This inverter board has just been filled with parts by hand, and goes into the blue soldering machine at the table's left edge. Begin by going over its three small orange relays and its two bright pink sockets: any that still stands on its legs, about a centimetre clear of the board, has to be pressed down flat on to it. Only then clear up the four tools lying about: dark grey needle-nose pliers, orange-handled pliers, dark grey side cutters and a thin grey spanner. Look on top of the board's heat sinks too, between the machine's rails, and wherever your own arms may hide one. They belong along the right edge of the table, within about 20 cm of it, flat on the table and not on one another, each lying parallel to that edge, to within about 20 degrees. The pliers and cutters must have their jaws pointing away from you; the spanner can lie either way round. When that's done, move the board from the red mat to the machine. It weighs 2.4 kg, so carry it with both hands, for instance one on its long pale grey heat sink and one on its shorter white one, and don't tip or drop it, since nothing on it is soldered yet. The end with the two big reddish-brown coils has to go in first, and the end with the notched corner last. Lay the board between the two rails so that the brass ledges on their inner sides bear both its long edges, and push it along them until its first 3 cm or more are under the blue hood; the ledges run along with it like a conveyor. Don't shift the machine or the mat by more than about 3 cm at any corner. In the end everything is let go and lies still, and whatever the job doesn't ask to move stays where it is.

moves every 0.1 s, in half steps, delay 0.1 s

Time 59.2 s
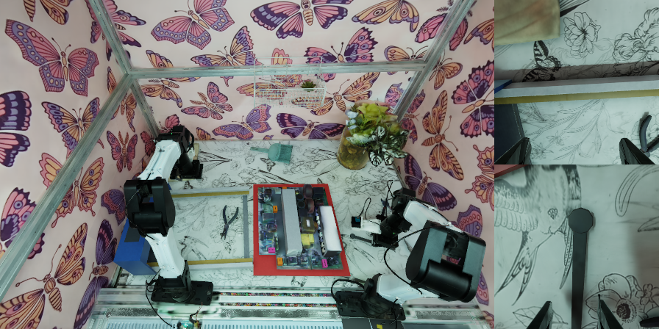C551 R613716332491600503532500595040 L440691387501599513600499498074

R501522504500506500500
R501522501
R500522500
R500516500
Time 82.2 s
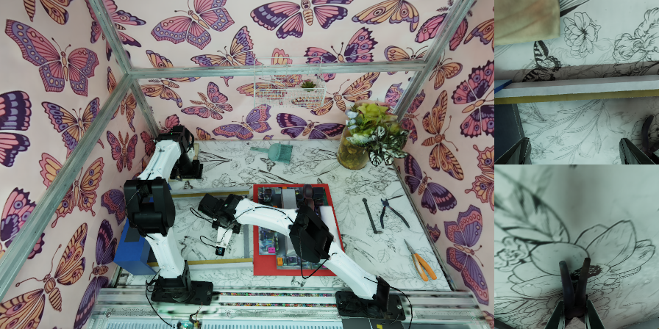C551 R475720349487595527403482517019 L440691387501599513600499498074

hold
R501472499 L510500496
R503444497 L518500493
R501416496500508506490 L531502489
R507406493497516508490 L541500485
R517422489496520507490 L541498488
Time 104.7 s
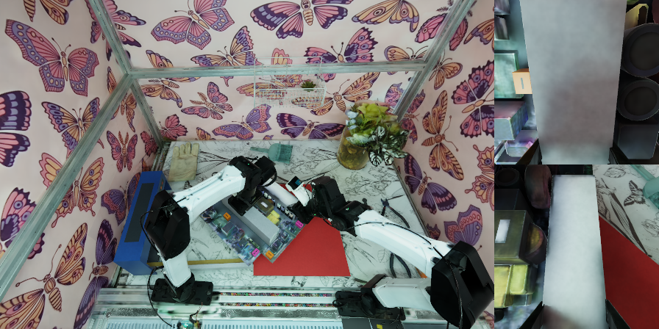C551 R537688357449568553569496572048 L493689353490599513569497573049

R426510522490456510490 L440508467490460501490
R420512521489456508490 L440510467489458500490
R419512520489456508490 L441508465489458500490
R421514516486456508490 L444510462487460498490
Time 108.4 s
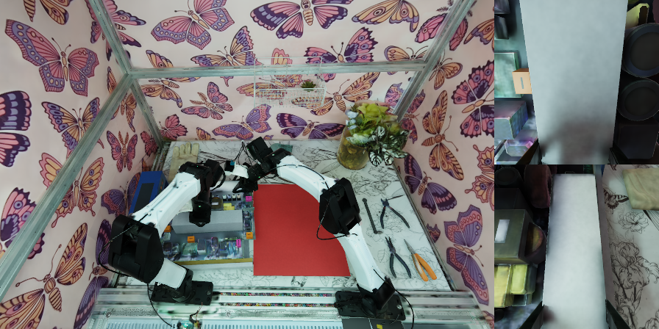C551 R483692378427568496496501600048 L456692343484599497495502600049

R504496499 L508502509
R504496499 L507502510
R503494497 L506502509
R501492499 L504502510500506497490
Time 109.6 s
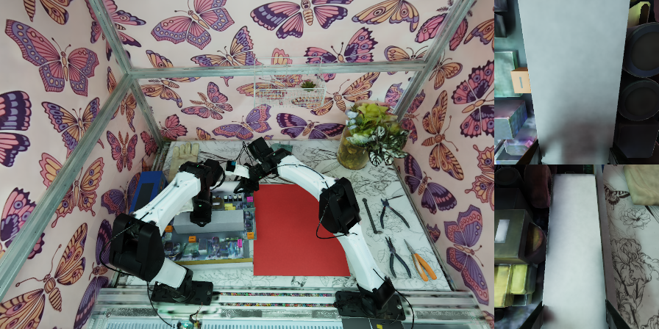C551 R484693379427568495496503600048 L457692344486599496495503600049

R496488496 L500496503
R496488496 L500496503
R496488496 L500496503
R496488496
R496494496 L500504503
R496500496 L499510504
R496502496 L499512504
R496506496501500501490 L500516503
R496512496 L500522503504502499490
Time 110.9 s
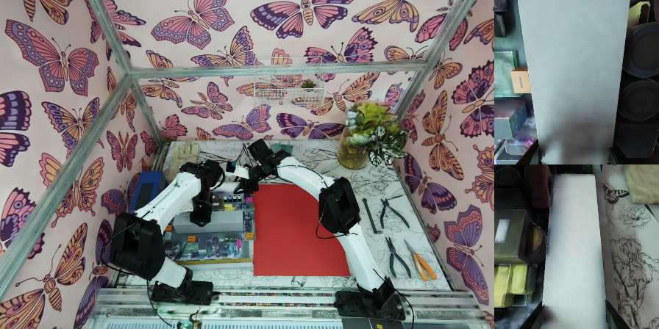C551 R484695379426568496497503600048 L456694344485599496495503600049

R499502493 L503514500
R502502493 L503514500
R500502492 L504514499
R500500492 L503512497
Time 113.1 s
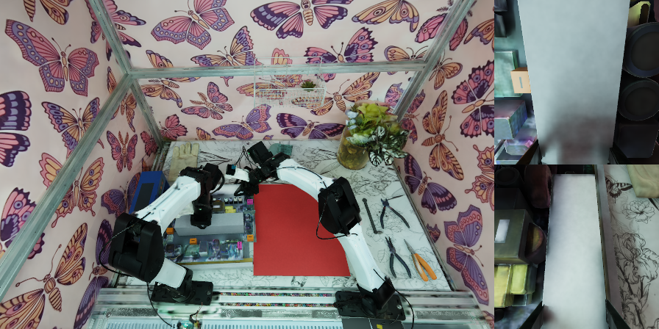C551 R484699378428569496497502600048 L456699343488599497496503600049

R494512503 L496532499
R494506503 L494528494497500503490
R494508503 L496532493494500503490
R496508501 L496536490491500503490
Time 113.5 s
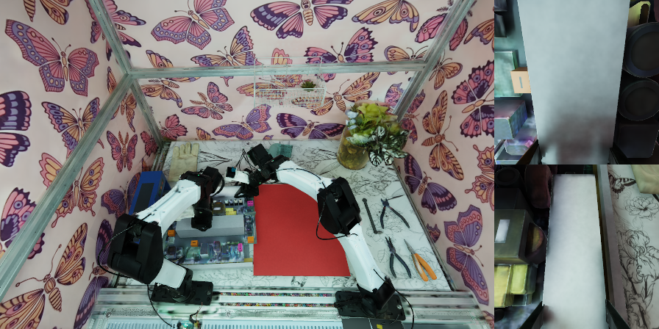C551 R484701378428570497497501600048 L456701343489599498496501600049

R497508503501500501490 L496538487490500501490
R497508503 L496542484489500503490
R497510503 L497544483486500503490
R499508501 L497544483486502503490
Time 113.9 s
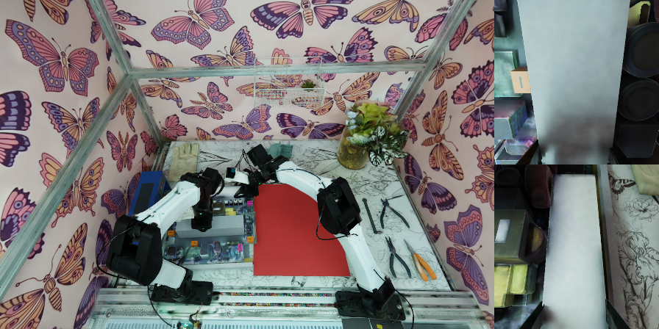C551 R484701378428570498496500600048 L456702343489599500495500600049

R499508501 L497542483484502501490
R499508501 L497542483484502501490
R499508501 L497542483483502503490
R499508501 L497542483483502503490
R499508501 L497542483484502501490
R499508501 L497542483484502501490
R499508501 L497540483484502501490
R499508501 L499540482484502501490
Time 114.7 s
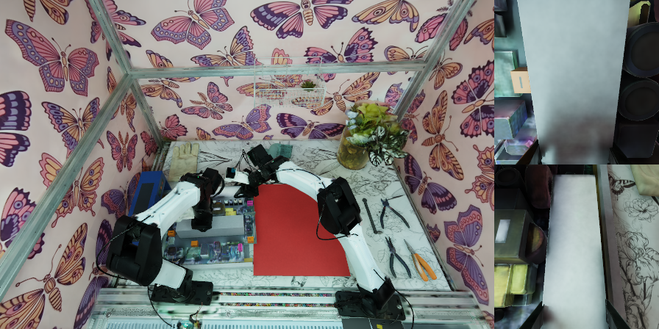C551 R484701378428569498496499600048 L456702343488599500495499600049

R499508501 L499540482486502503490
R499508501 L500540483486502503490
R499508501 L499540482484502501490
R499508501 L497540483484502501490
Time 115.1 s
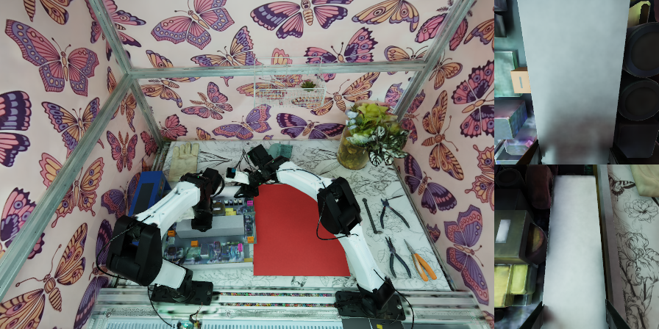C551 R484701378428569497496499600048 L456702343488599500495499600049

R499506501 L497540483486502503490
R499508501500502500533 L499540482484502501490
R499506501500502500533 L499540482484502501490
R499508501501502499529 L497540483484502501490
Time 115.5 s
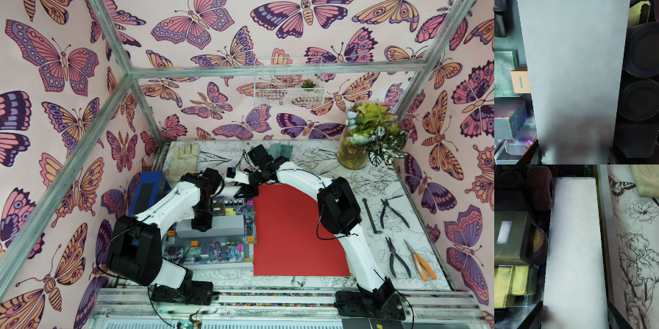C551 R484701377426567496496501600065 L456702343488599500495499600049

R506514509507502493500 L499540482486502503490
R508516509510502490500 L499540482484502501490
R508516509509502489500 L499540482484502501490
R508516509509502489500 L497540483486502503490
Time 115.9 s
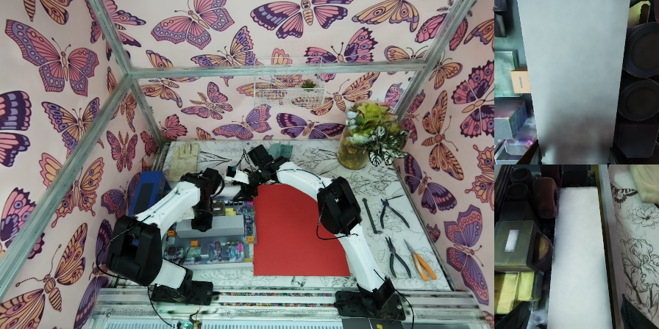C551 R483700377424565494496503600079 L456702343488599500495499600049

R510504510509502492500 L499540482486502503490
R510496507504502493500 L499540482484502501490
R518464502 L486540480484502504490
R525436498 L475540480483502505490
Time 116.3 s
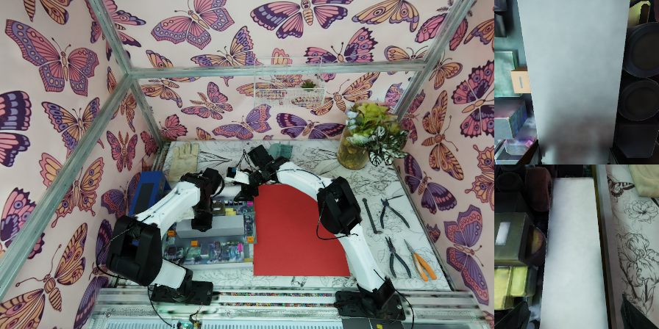C551 R484701378427568497496501600079 L456702343488599500495499600049

R524428499 L476540478483502505490
R541416496506500503500 L457538475483502508490
R558420491 L442538472481502510490
R554444487 L445538472481502510490
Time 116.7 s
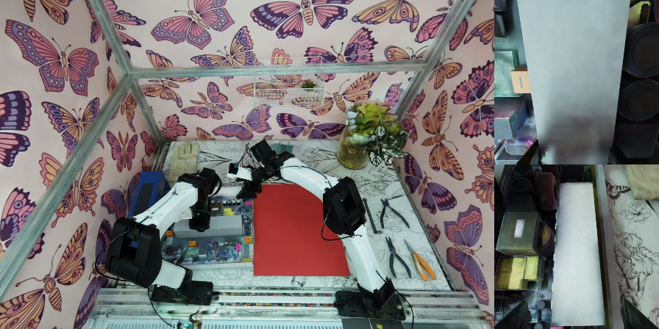C551 R488693377427568498497500600079 L454702343489599500495499600049

R561460477 L442538472481502510490
R566474470 L444538474481502510490
R557484467493496498500 L449538474483502508490
R558474471 L449538474482502507490
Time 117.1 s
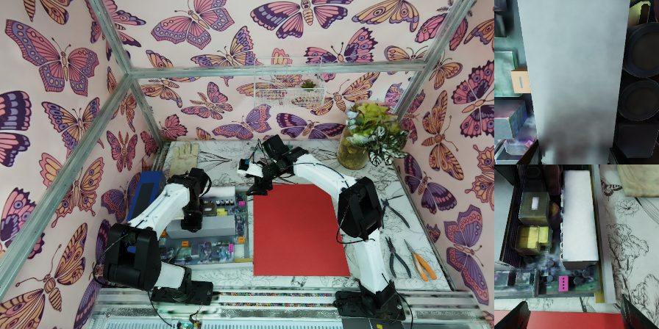C551 R498687376428569500498499600079 L447702343489599500495499600049

R554468473499496504500 L452538474482502507490
R554472467497494503500 L454538472482502507490
R537476475497494503500 L464538474482502507490
R527480479496494504500 L472538474482502507490
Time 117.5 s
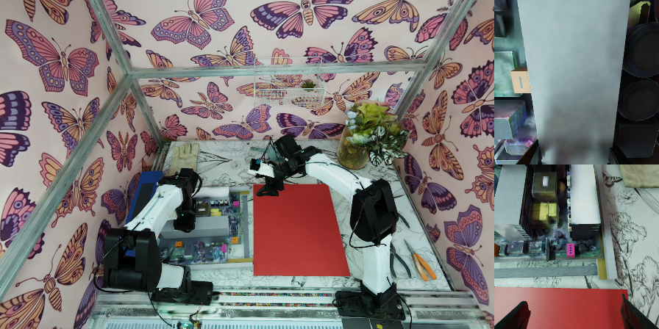C551 R507683373428570501499498600079 L441702342489599500495499600049

R524488476494494503500 L478538474483502505490
R529490475494496503500 L478538474483502505490
R526486478494496503500 L479538476483502505490
R522482479496496504500 L481538474483502505490
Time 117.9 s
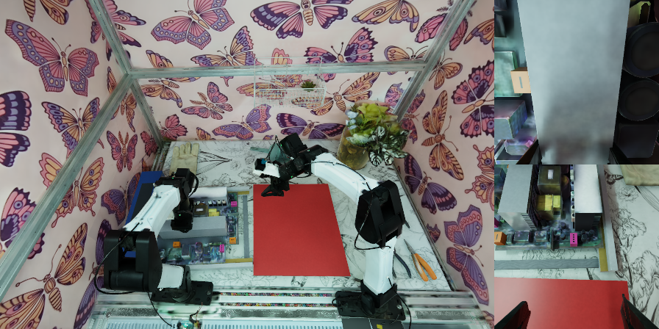C551 R511682372428570500498498600079 L440702342489599500495499600049

R517482480496496504500 L483538474483502505490
R517488480496496504500 L483538474483502505490
R517488480496496504500 L483538474483502505490
R516490482496496504500 L483538474483502505490
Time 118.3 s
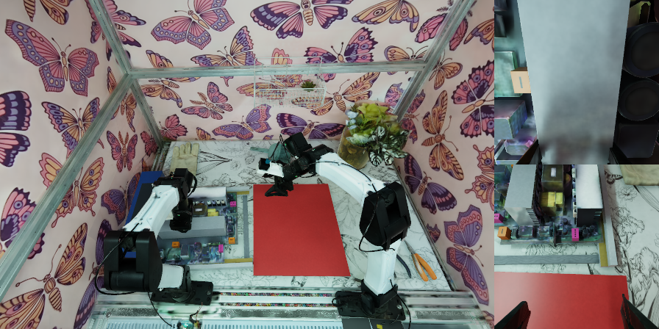C551 R514681371428570500498497600079 L439702342489599500495499600049

R510490485494496503500 L483538474483502505490
R506490486493496504500 L486538474483502505490
R502492487493496504500 L486538474483502505490
R500490489496496504500 L486538474483502505490
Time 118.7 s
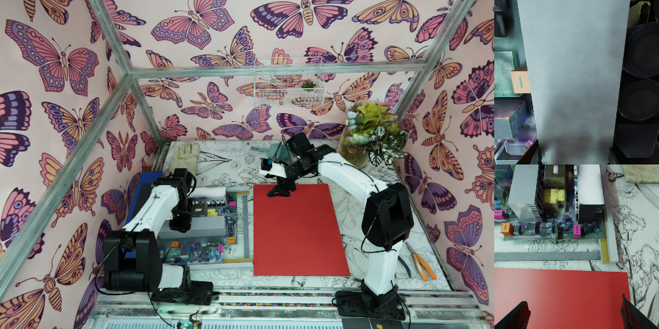C551 R516680370428570500498498600079 L438702342489599500495499600049

R499490490496498504500 L486538474483502505490
R500490492496498504500 L486538474483502505490
R499490493 L486538474483502505490
R500492494 L486538474483502505490
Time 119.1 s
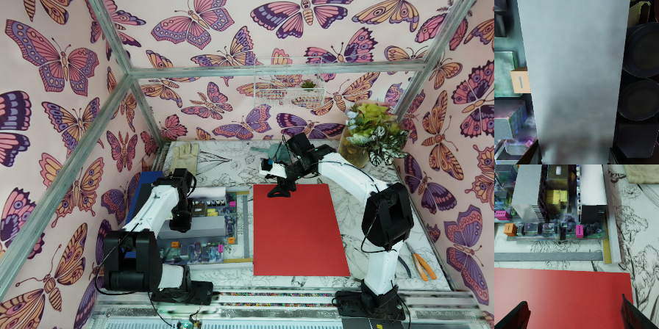C551 R516680369428569498497499600079 L438702342489599500495499600049

R500492497 L486538474483502505490
R500494500 L486538474483502505490
R499494501 L486538474483502505490
L486538474483502505490
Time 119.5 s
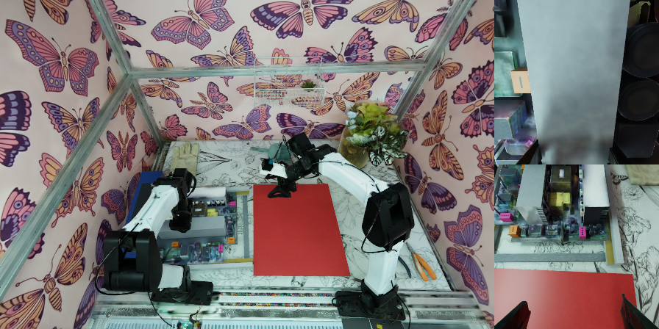C551 R516680369427568497496501600079 L438702342489599500495499600049

L486538474483502505490
L486538474483502505490
L496536473484502501530
L508536470486504497530
L505522479489504497527
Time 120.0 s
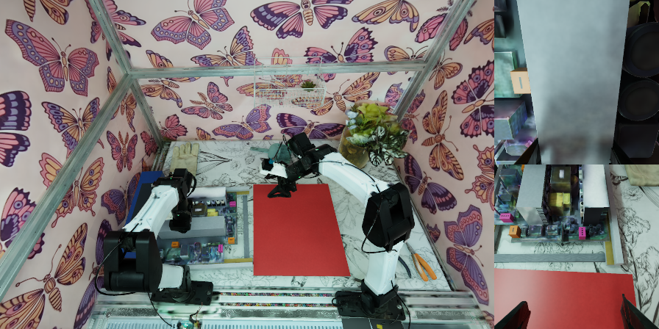C551 R516679369427568497496500600079 L438702342488599501496498600064

L503508486489498497500
L517464489490496498500
L531420495492494500500
L565408484487490496500
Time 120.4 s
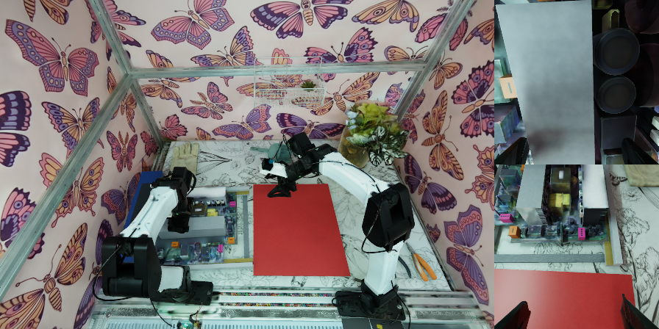C551 R516679369427568497496500600079 L438697346485599509502491600078

L594422467479486493500
L572476442466480494500
L536516434459476495500
L505540436458474497500
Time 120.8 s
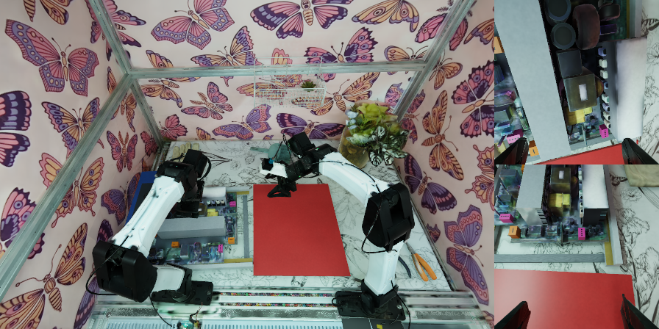C551 R516679369427568497496500600079 L450680350487597520508481598079

L501540446462478498500
L502538453463480497500
L504538455466482497500
L505534459469484497500
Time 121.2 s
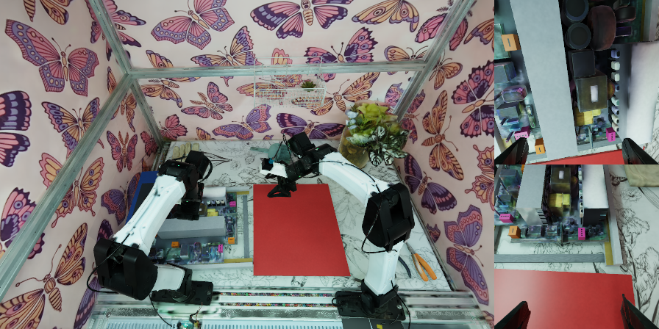C551 R516679369427568497496500600079 L450681348486598514504487599079

L505522468479488495500
L503514475485490496500
L502508484492494497500
L500504492
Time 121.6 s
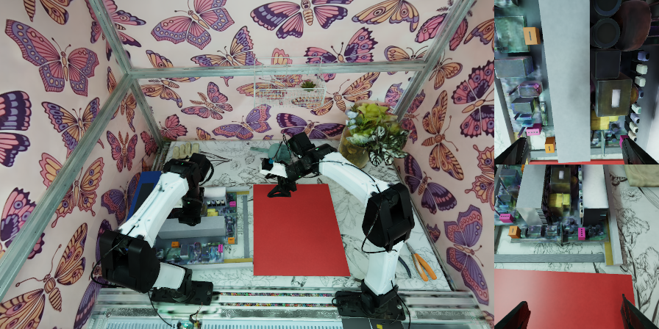C551 R516679369427568497496500600079 L451684344487599503498497600079

hold
hold
hold
hold
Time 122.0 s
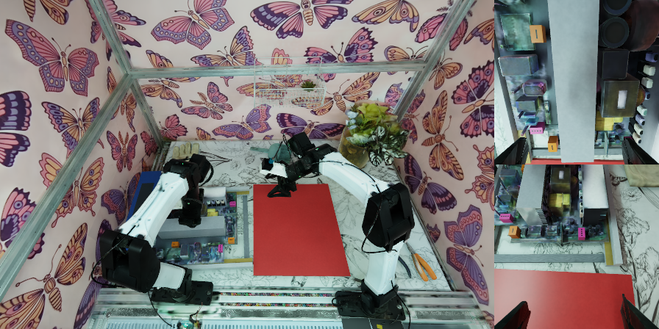C551 R516679369427568497496500600079 L451685343488599501496498600079

hold
hold
hold
hold
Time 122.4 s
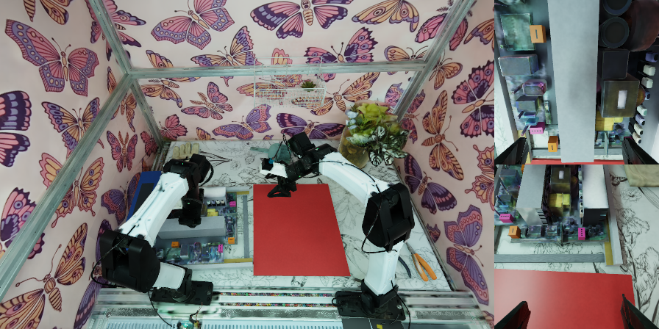C551 R516679369427568497496500600079 L451685343488599501496498600079

hold
hold
hold
hold
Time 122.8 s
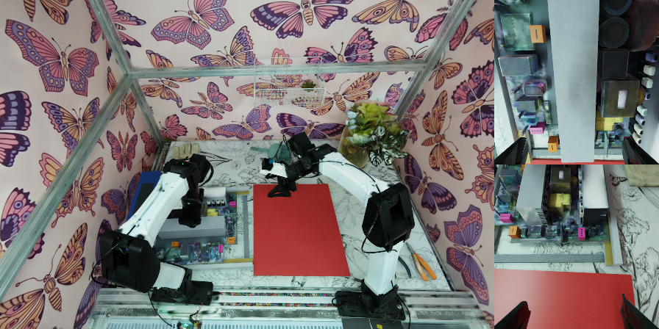C551 R516679369427568497496500600079 L451685343488599501496498600079

hold
hold
hold
hold
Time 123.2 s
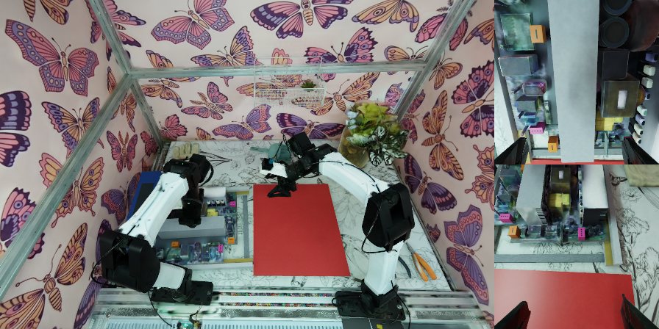C551 R516679369427568498497500600079 L451685343488599501496498600079

done
